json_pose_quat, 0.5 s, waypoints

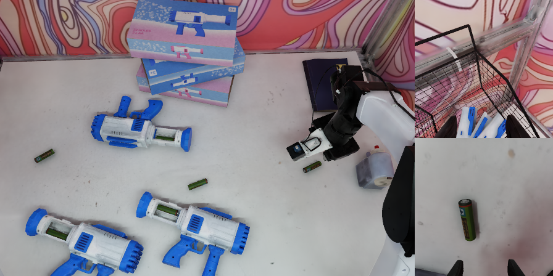R 393 -323 56, 7 1 -100, 93 36 7, 41. L 525 496 381, 51 77 -38, 83 -56 -1, 48. Camera 20 -17 795, 49 -3 -87, -3 -100 2
{"right": {"position": [0.393, -0.323, 0.056], "rotation": [0.025, 0.567, 0.823, 0.025], "gripper": 0.041}, "left": {"position": [0.525, 0.496, 0.381], "rotation": [0.266, -0.735, -0.389, -0.488], "gripper": 0.048}}

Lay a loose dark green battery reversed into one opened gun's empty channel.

{"right": {"position": [0.375, -0.323, 0.046], "rotation": [-0.007, 0.565, 0.825, -0.007], "gripper": 0.040}, "left": {"position": [0.526, 0.496, 0.377], "rotation": [0.267, -0.739, -0.388, -0.482]}}
